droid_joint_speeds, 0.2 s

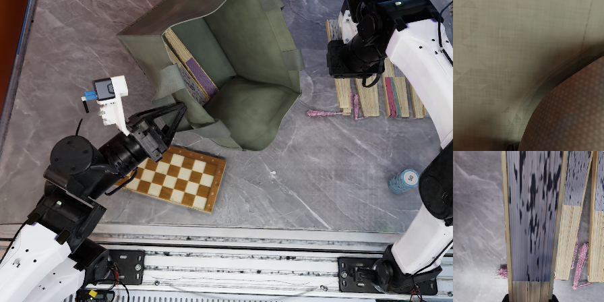R joints 15 111 100 -65 0 10, 408 -201 132, 23 5 -97, 7 -100 -3, 23. L joints -26 43 23 19 19 -50, 254 118 252, 71 -71 -3, -43 -46 77, 18. Camera -2 22 817, 31 2 -95, 3 -100 -1

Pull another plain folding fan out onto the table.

[0.01, 0.31, 0.10, 0.05, 0.04, 0.08, 1.00, 0.00, 0.00, 0.00, 0.00, 0.00, 0.00, 1.00]
